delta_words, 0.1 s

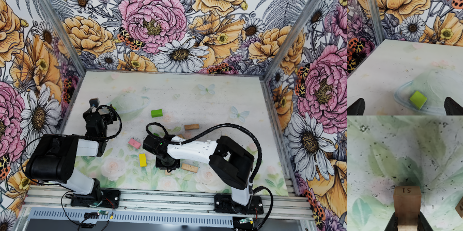R -16 872 256, 0 100 0, 100 0 -4, 24. L -346 777 511, -23 24 94, 97 4 23, 93. Camera 897, 1 85 52, 100 -1 0

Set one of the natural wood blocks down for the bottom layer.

R right 2 down 7 near 1 tipnear 1 tipright 1 close 8 L right 0
